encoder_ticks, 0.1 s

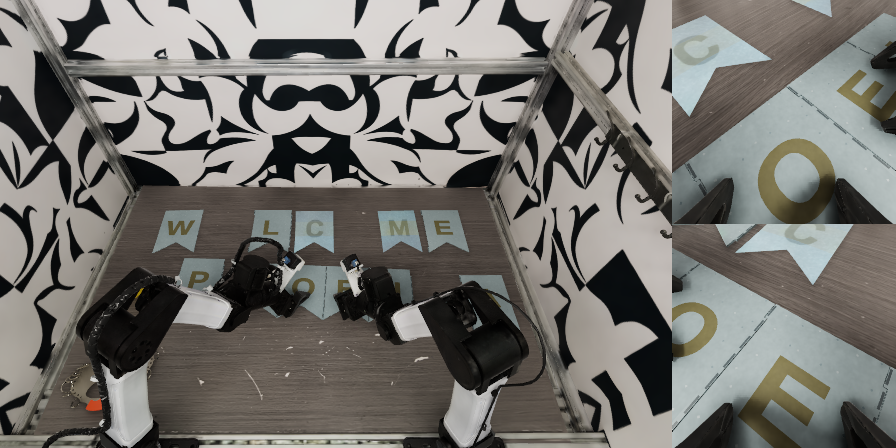R joints 27 104 37 27 -4 -3, 370 -109 16, 66 40 -64, 52 -86 -1, 77. L joints -29 113 48 30 13 10, 382 33 16, 55 -59 -60, -74 -68 -1, 76. Camera -115 -61 882, 63 -1 -78, 0 -100 1
2352,3227,2466,2352,2007,2018,77,1716,3336,2594,2384,2194,2166,76

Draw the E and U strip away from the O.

2312,3238,2411,2360,1994,1998,77,1717,3352,2587,2344,2189,2167,76
